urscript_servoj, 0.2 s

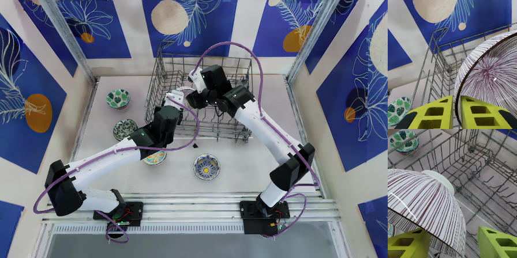R joints 38 94 101 -46 0 -2, 372 -21 318, 61 47 -64, 63 -78 3, 41. L joints -52 78 64 -5 -49 5, 343 72 322, 98 -3 -22, -10 -95 -31, 4. Camera -160 -20 960, 51 1 -86, -1 -100 -1
servoj([0.6631, 1.6477, 1.7601, -0.7974, 0.0079, -0.0306]) # right
rq_move(144) # right
servoj([-0.9089, 1.3557, 1.1159, -0.0866, -0.8472, 0.0790]) # left
rq_move(244) # left

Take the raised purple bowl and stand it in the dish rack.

servoj([0.6599, 1.6478, 1.7571, -0.8325, 0.0310, -0.0109]) # right
rq_move(146) # right
servoj([-0.9089, 1.3557, 1.1159, -0.0875, -0.8472, 0.0790]) # left
rq_move(255) # left
